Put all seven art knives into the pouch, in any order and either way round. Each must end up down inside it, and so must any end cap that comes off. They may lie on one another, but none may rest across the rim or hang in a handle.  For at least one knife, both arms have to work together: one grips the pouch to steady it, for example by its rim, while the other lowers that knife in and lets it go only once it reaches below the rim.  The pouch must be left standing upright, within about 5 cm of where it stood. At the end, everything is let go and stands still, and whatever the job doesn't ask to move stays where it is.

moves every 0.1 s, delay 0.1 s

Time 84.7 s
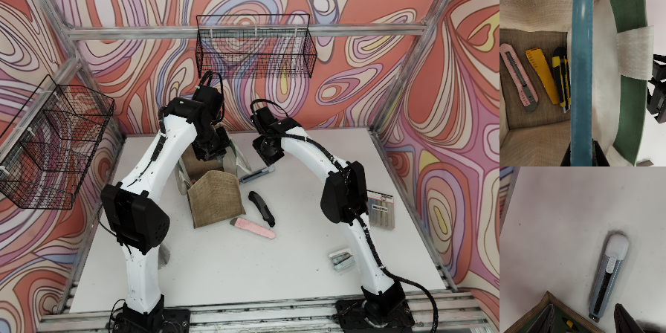C551 R513682407488589543558542430051 L478654382519594530592473528014

L498538505496514502490
L497538504495514502490
R501504500497503504508 L497538503495513502490
R502508499494507508508 L496538503495513501490
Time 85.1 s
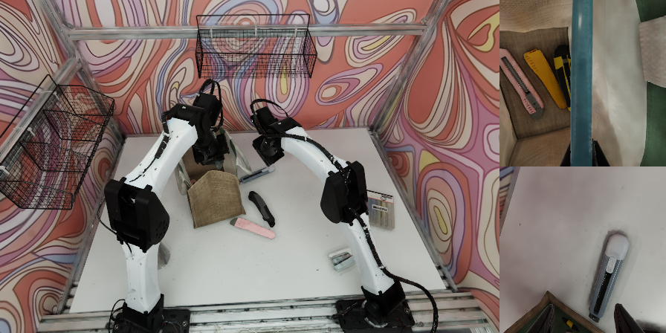C551 R513682407488589543558542430052 L476661382519595525595476519014

R502513498490510512500 L495540500495513501490
R506518498487513515500 L494541499494513501490
R507523498484514516500 L494541499494512500490
R506529496482514516500 L495541498495511500490
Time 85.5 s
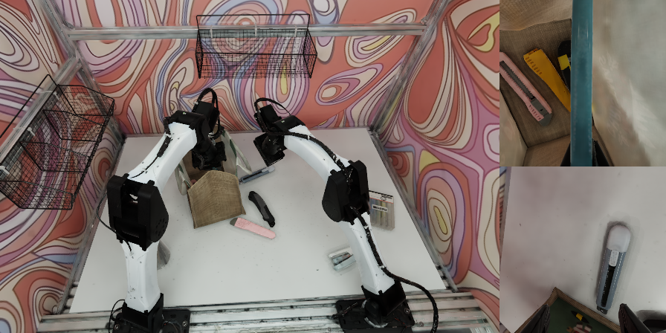C551 R514682408479590538543544421058 L474671382520596519597478510014

R503535494480514515500 L495542496494510499490
R501542493479513515500 L496541496494509499490
R499551494477513513500 L498540496495507498490
R499557494476512512500 L499541495494505497490
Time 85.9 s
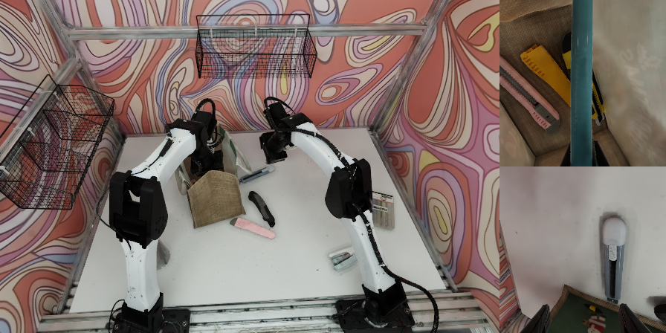C551 R514685408468590530525538411058 L471680381520597514598479504014

R498560495480509509500 L501540494494503497490
R499559493483506505500 L502536495494502496490
R498553492487504502500 L503532495495501496490
R499545494490502501500 L502525496496501497490
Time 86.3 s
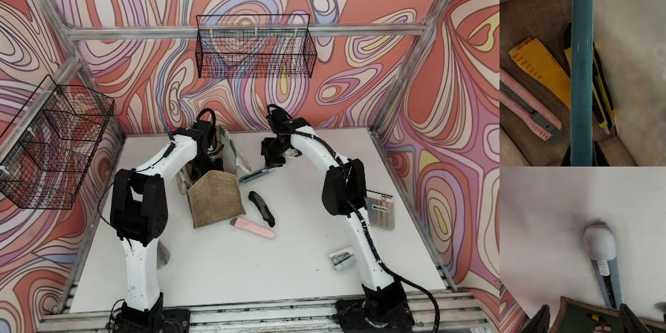C551 R514693409464591522516530406058 L471687379522597510597478504014

R500544494492501500500 L503525495495500496490
R501544493493501499500 L503525495495499496490
R502545493492501498500 L503527493494498495490
R502541493493501498500 L503527493493497496490
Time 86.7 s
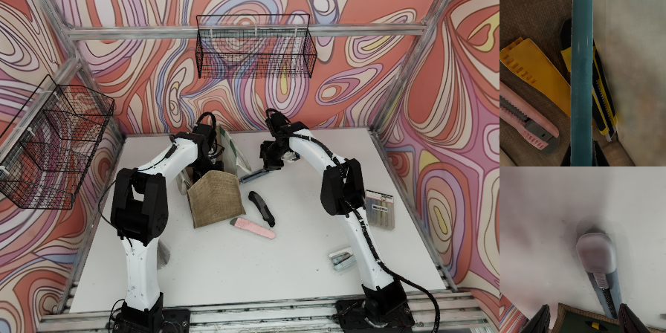C551 R513698409462590521515528405058 L472691379524597510597475504014

R502536494494500498500 L502522494494497496490
R502534493494500498500 L502521494494497496490
R503533492493500498500 L502521493493497496490
R504533491492500498500 L503522492493497495490
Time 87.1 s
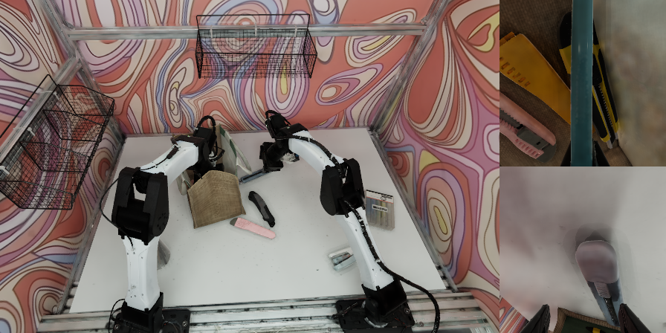C551 R512699410462590522514529405058 L473694379526596509596473506014

R504533490492500497500 L503522492493497495490
R504533490492500497500 L502520492493497496490
R504530491493500497500 L501517493494498497490
R504520493495500498493 L500515493495499498515
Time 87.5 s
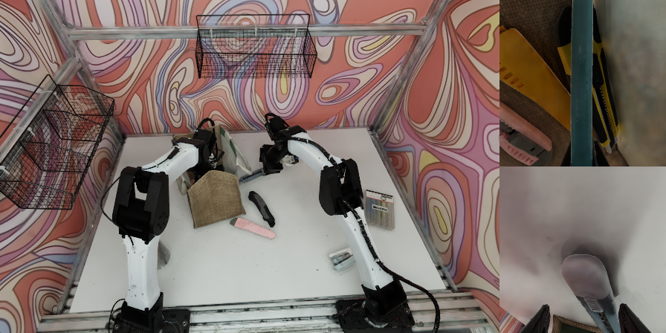C551 R512704409463591519515526405058 L474696379528596508595471509014

R503512494497500499493 L500514493495499498515
R502511495497500499486 L499514492495499498512
R502511496498500498486 L499514492495499498500
R503510497498500497486 L499513493495499499500
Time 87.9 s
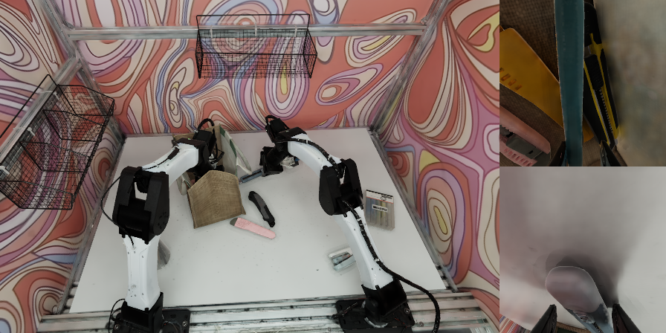C551 R512705408461591516514523404041 L474697378530595507595470510028

R503509498499500497486 L500509496497500499500
R504508499499501497486 L500505498
R503507499499501497486
R504507499499501497486
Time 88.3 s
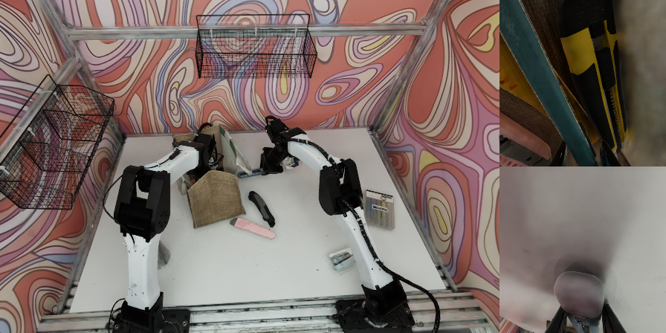C551 R512706408461591516514523404030 L474700377531595504594469511028

R504507500499501497493
R504507500500501497493
R504507500500501498493
R504507500
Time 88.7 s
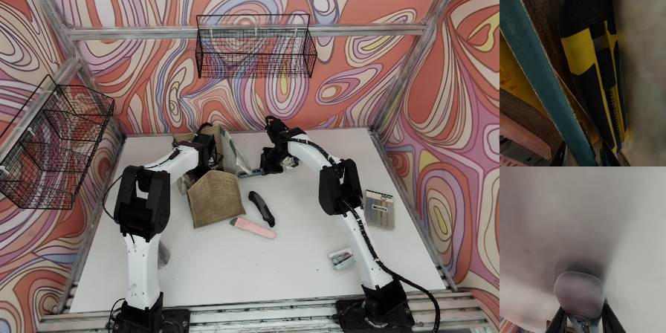C551 R512706408461591516514523404030 L474700377531595504594469511028

R504507500
R503507499
R503507499
R504507500
R504507500
R504507500
R503507499
R503507499
R503507499
R504507499
R504507500
R504497499 L498490500
R503487499 L496480499500500501500
R508478498500500497490 L498471501501501500500
R513469499501499497490 L502462504502503499500
R522464495502495497490 L506456507504505498500
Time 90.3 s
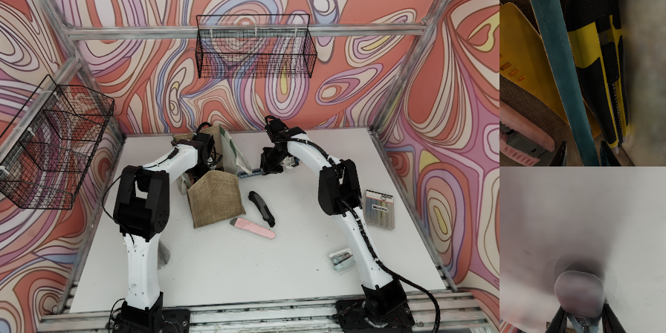C551 R513706407463592515515521403030 L473698377530595503595470512028

R528459495504490498490 L508455506505506497500
R532456491507485499490 L508457503504506496500
R533454485508481499490 L509458502504507495500
R526451480510477502490 L510456502504506494500
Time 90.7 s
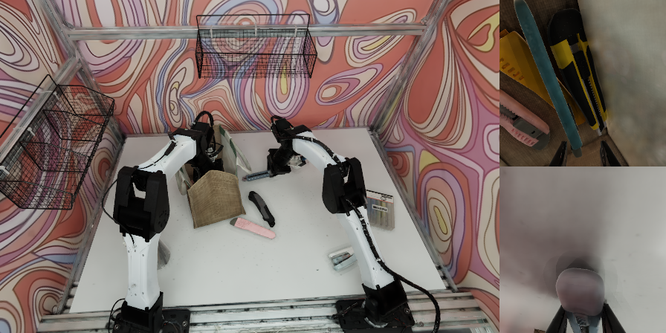C551 R522706404468594509523517404030 L474688379532595505595468506028

R515447481512473505490 L510455502505505494500
R506441481514471509490 L510457501505504495500
R500436482516470512490 L509457500505503495500
R496430480517471516490 L509456498505503495500
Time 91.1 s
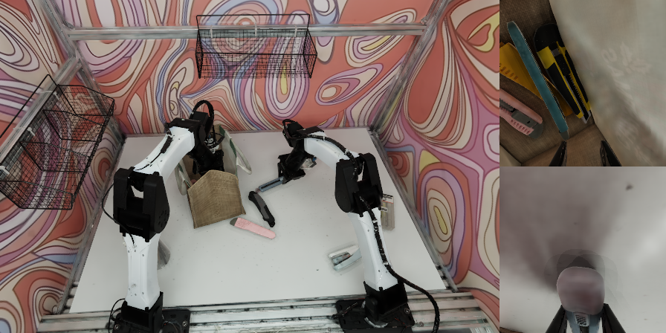C551 R532704394470595501544515411030 L476678381535593507594465501028

R492426479517472519490 L509455497506503495500
R487423479518473522490 L509453495506502495522
R484422478518473524490 L509450493507502495522
R481422474517474525490 L509446491508502494511
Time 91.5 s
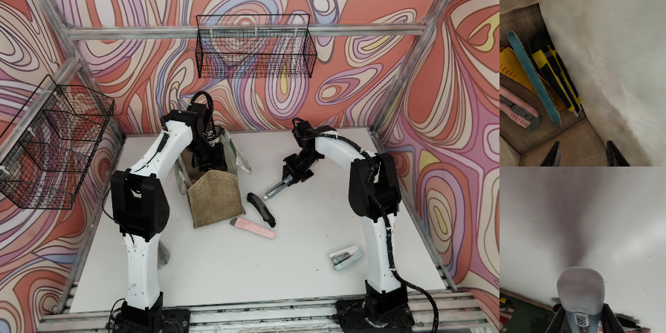C551 R533693385459591497563526427030 L477669382537592509593463499049

R483433482514481521490 L508455492507501495500
R482433479514482522490 L508456491507501495500
R480431475513481523490 L509457489506501495500
R478425468514479526490 L511453488507501494500
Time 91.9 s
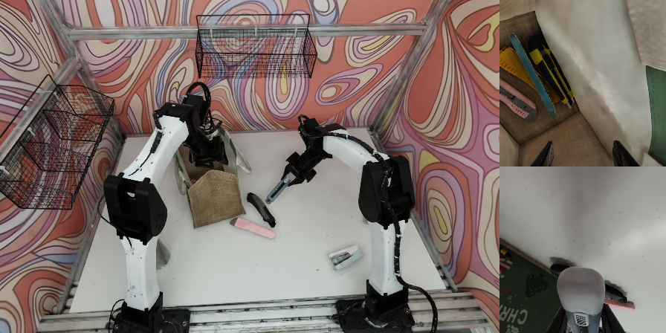C551 R531685378448585493570538440030 L477661381539591513592461498049

R481430477513484523490 L511458489506501495500
R479428474513484524490 L511456487507501494500
R477428470513483525490 L512455485506500494500
R475424463513481528490 L512453482506500494500
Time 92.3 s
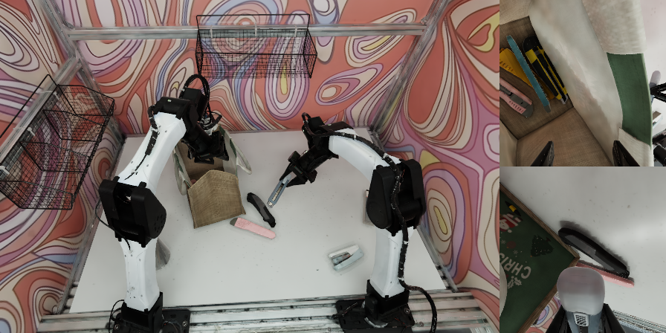C551 R528676372439579490571549450030 L478655379541590515591459496049

R479431470512485524490 L511459485506500495500
R477429468513484525490 L511459483506500495500
R476429465512484526490 L511460482505500494500
R479437470511487523490 L510466486505500495500
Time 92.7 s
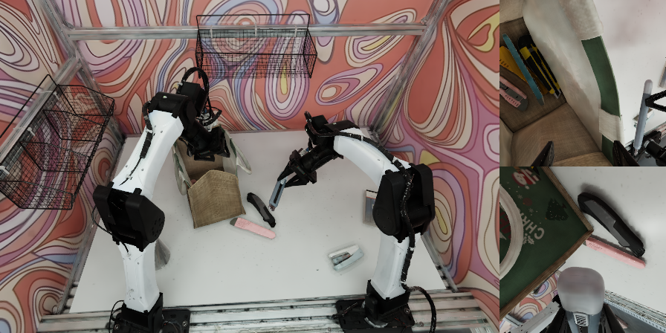C551 R524666364429569484569562463030 L479647376543589518590458495049

R480434468511486524490 L510464484505500494500
R483439472511488522490 L509468486505500495500
R486445477509491519490 L512463481505500494500
R489450482509494516490 L515459476505501494500
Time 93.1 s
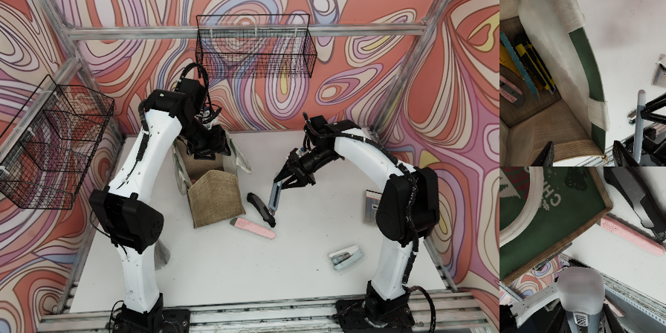C551 R520660359424561479565570470030 L481642373544588519590456494049

R492454486508496514490 L520458466504502493500
R493456488508496514490 L524459458503502492500
R493457488508496513490 L519467464502502493500
R493457488508496513490 L519478463500502493500
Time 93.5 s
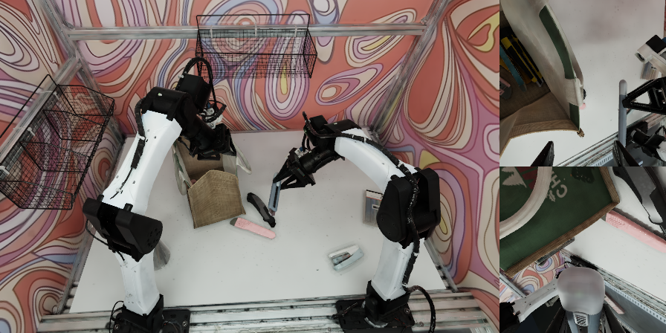C551 R520659358423560478564571471030 L486635366547586520588454491049

R494460490508497512490 L521488463497502493500
R494467492506498510490 L525492459496503493500
R496478496504499507490 L530491459498504492500
R497490499501499504490 L531491460499504491500
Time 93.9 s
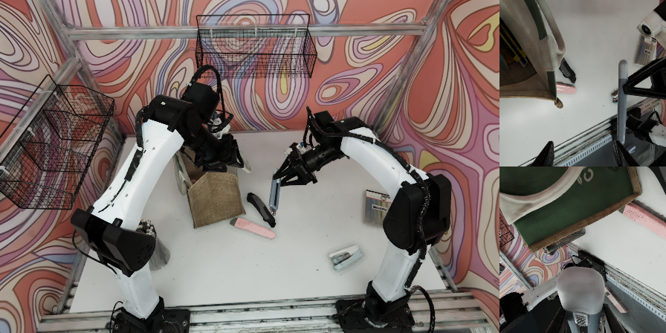C551 R519650355419554480558578477030 L491635354549586514587451491049

R498498502 L529493463499503491500
R499500503 L524491474500502492500
R500502503 L522493480500501492500
R500504502 L520494484501501493500
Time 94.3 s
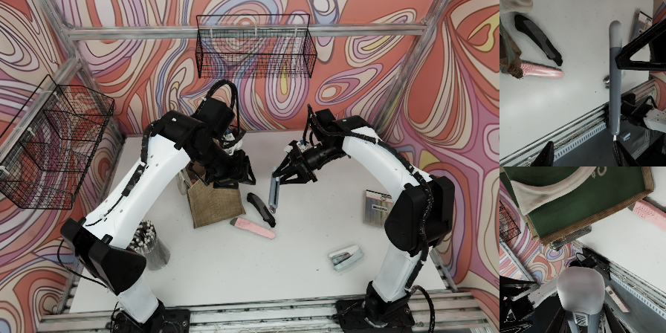C551 R518647355417552480555580478030 L499637343553585508585448489049

R500504502 L518496483500501493500
R500505502 L517493485501501493500
R500505502 L515490487502501493500
R500504501 L513489489502501494500
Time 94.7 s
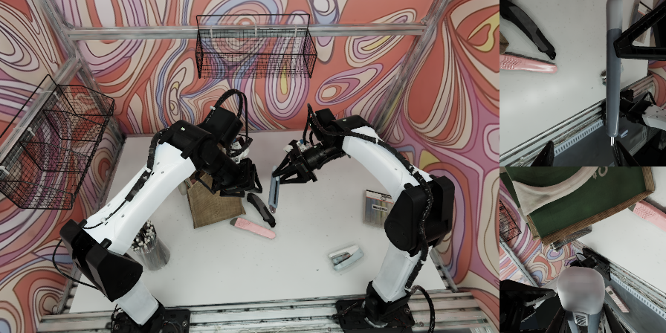C551 R518648355417552479555580478030 L503641339554584505584447489049

R501503501 L512489489502501494500
L511490489502501494500
L511490489502501494500
L511489489502501494500
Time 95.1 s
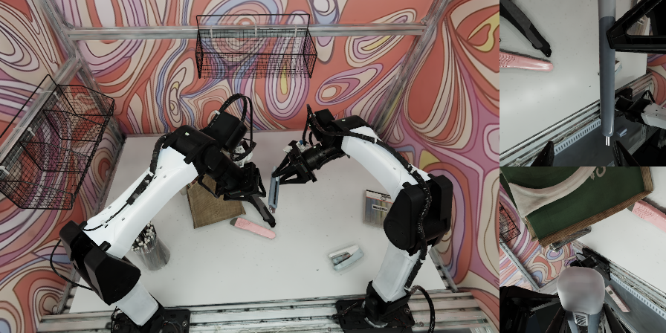C551 R518648355417552479556580477030 L505642337555584504583446489049

L510488491502501494500
L508487493502500495500
L506486495502500495500
L505486495502500495500
